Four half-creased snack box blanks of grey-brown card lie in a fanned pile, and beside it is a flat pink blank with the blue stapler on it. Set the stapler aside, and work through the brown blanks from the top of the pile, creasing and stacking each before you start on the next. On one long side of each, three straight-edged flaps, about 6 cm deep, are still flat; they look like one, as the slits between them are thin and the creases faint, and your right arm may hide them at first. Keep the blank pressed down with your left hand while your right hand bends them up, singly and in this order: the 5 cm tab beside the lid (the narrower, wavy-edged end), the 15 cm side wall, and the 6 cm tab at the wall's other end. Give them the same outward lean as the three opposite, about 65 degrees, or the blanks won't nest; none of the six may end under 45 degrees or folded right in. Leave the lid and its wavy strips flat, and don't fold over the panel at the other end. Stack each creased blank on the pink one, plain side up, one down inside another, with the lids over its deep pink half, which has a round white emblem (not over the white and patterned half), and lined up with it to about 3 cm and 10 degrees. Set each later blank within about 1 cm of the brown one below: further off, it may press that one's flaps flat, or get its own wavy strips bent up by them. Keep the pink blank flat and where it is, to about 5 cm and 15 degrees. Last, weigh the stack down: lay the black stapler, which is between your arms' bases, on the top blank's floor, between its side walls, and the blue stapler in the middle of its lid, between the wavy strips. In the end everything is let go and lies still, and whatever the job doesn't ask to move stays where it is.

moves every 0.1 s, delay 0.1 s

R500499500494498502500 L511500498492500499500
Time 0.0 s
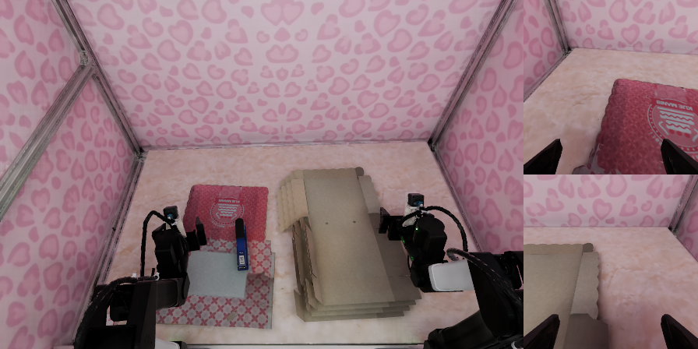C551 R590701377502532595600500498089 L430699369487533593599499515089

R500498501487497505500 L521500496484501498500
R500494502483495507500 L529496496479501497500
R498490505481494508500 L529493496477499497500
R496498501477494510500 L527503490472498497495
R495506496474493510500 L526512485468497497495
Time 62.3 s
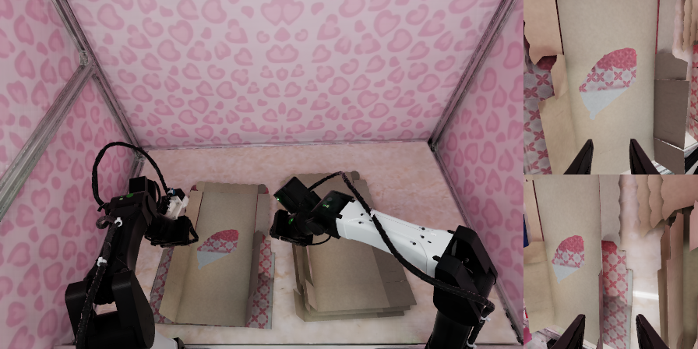C551 R501690352459587527589545492043 L441692350539590520592462491031

R528506499498496499507 L530500507501493504500
R533507498498496498500 L538500505501493505500
R527505498498496498500 L531499506502494504500
R527505497498496498507 L528499506502493504500
R529507495497495498507 L530499507502492504500
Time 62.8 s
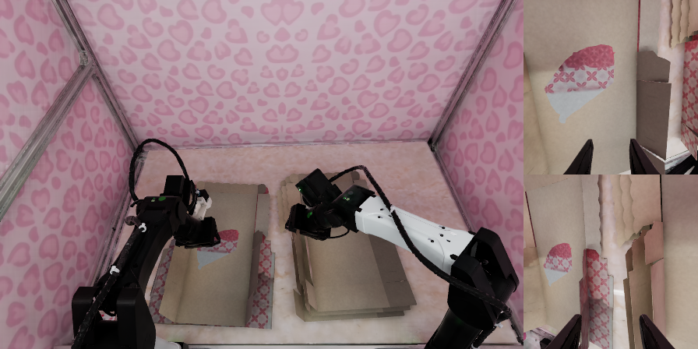C551 R513690356459587527589545493051 L457692349533593519594468493031

R535510494496495498500 L538499505502493505500
R529509493496496498500 L531499505502494503500
R528509493496496498507 L529498507502493503500
R529509492495495497507 L531498508502492504500
R534510492495495497500 L541498508502494505500
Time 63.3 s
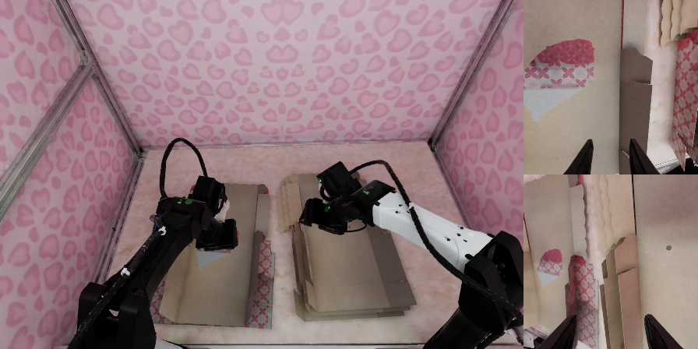C551 R524689359458587527589545495060 L469693346527595518596473496031

R528510491495496498500 L534497511503495503500
R528510490495495498507 L532496513503493503500
R528510491495494498507 L534496512503492504500
R532510492495494498500 L544495510502494504500
R525510490494496498500 L534497507502495503500
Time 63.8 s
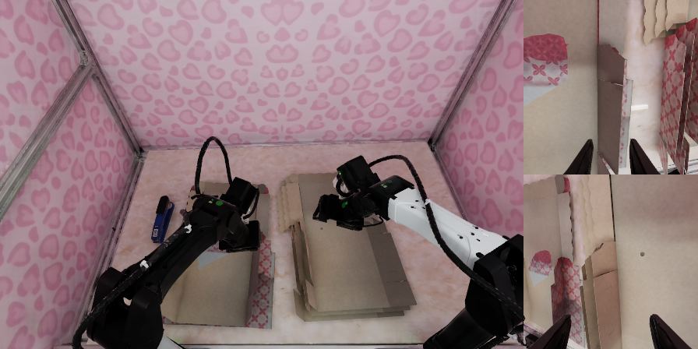C551 R535689362459587527590543497068 L484693345521596518598479497031

R525511490495495499507 L531498506501494504500
R526512491495495499507 L532498504500493505500
R531512492495495500500 L542498505500494506500
R535514495495495500505 L547500500500495507500
R534515494495494500505 L544501499499495508500
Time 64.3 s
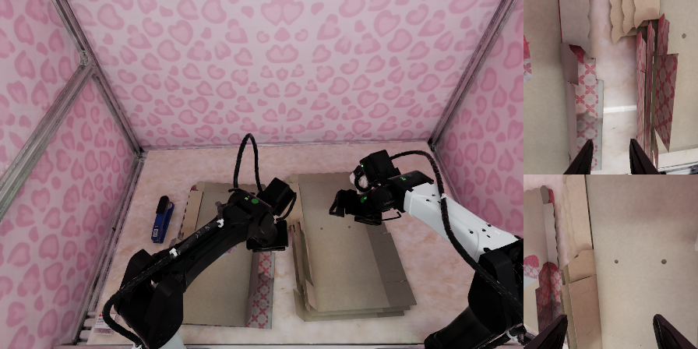C551 R548690366460588527591542497076 L499693345516597517599484499031

R530516493495494500500 L540501499499494508500
R525519492495494500500 L538500502500494507500
R522522491494494500500 L535501503501494506500
R520525491493494500500 L535501504502495505500
R520527492492494500500 L535501503502495504500
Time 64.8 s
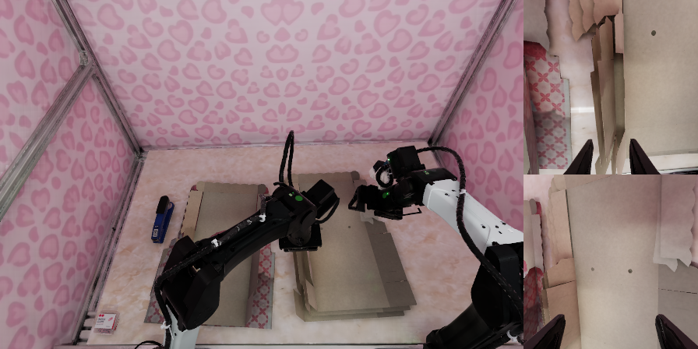C551 R562691370461587530591541500079 L517693344510598516600490500031

R521530492492494501507 L537508506503496502500
R522531492492495501507 L539515508504496500500
R523530493493495501500 L539521509505496499500
R515527491493495502500 L532517510505496498500
R517527496494495502500 L525521510505497496500
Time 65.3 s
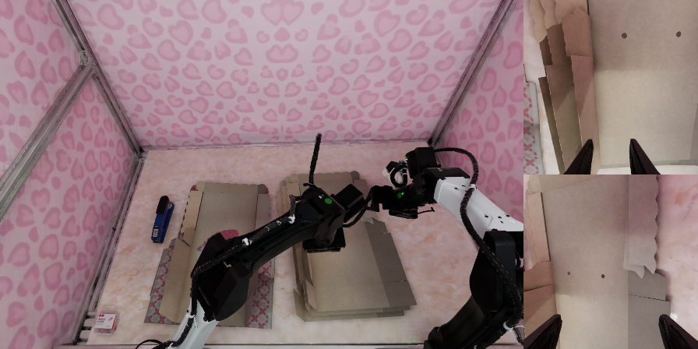C551 R572696373462588529592539501085 L529696345508598518600491502031

R521527501496495502500 L519526511506497495500
R524527505498495501500 L515531511506498495500
R510533506500496501500 L507538506504498498500
R493537507502496502500 L503536505503498499500
R486532502501496502500 L504525505503498499500
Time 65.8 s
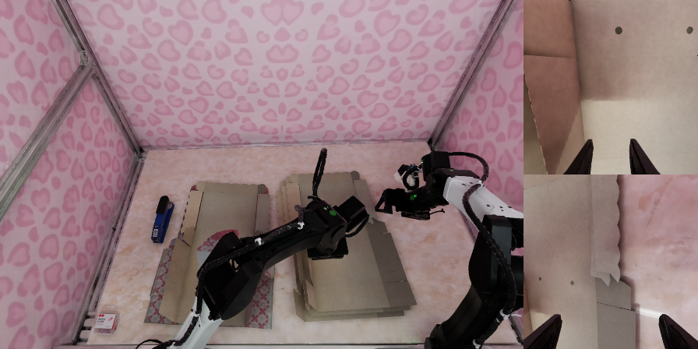C551 R584704377464589529593537503085 L533709346509598519599490503031

R483536489495497503500 L504518506503499499500
R483534483492498504500 L506514506504499498500
R484534479490499504500 L503516504
R484533477488499504500 L502515503502499500500
R487527480489500504500 L502513504502499501500
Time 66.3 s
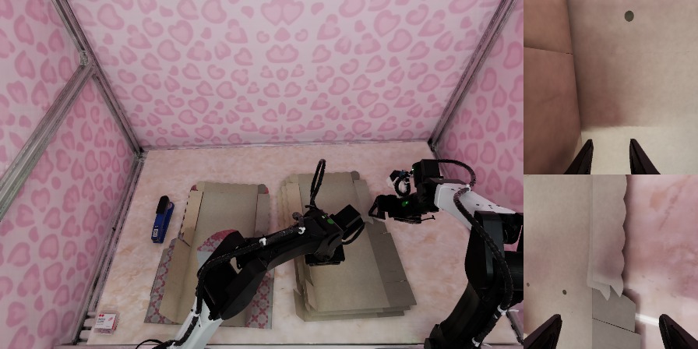C551 R581711377463588530593537506085 L532715345509598519599490503031

R490521483491500503500 L502512503
R492517484492500503500 L500515502
R492517484492500503500 L498517501501499503500
R492517483491500503500 L499515501
R492517483491500503500 L499515502501499502500
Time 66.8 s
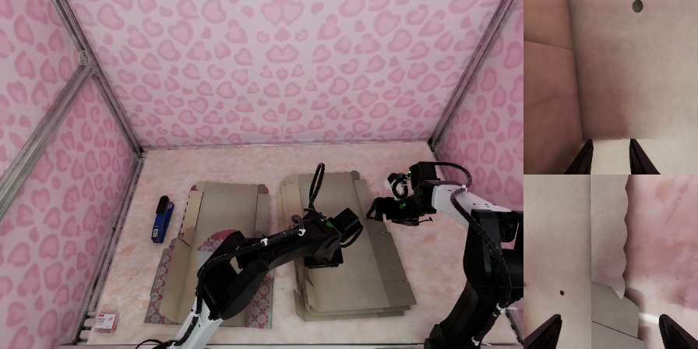C551 R580714376463588528593537506085 L531718344509598518599490503031

R493515485492500503500 L498517501500499503500
R494509488494500503500 L499515502
R496503493497500502500 L500513502
R498500496 L500512502
R499500498 L500511502
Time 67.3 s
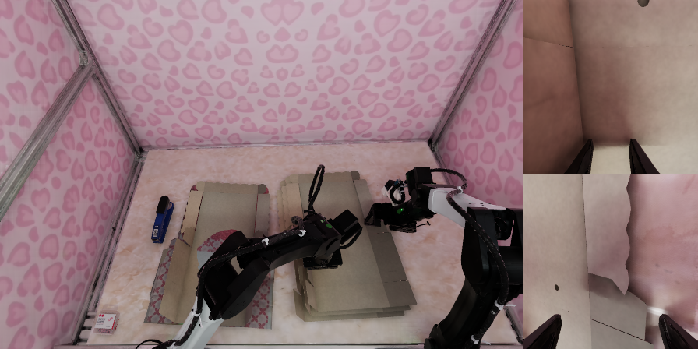C551 R578717373461589522592540503085 L531720344508598518600491503031

L500511503
L500511503
L500509503
L501507502
L501507502
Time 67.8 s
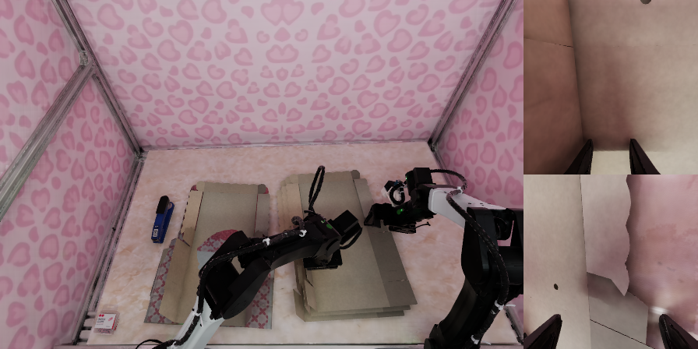C551 R578718372460589521591540503085 L531720344508598518600492503031

L501507502
L501507502
L501507502
L501507502
R495498501 L500508501
R490498501 L500509500
R486498501 L500509500
R486498502 L500509500
